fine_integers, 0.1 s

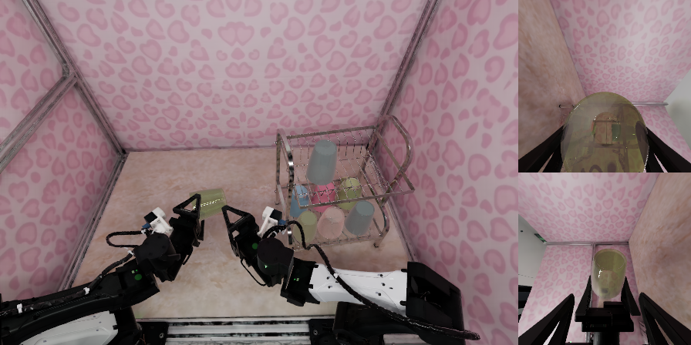R 221 10 270, 79 61 -1, -1 -1 -100, 84. L 264 96 263, 96 -29 -4, 3 -5 100, 83. Camera -132 -77 875, 64 1 -76, -1 -100 -2
22093,990,26981,-14653,7117,-7116,8417,26385,9635,26309,13933,9952,10054,8267

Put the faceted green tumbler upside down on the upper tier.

22133,1090,26603,-14685,7190,-7182,8489,26083,9864,26988,13534,9916,9864,4211
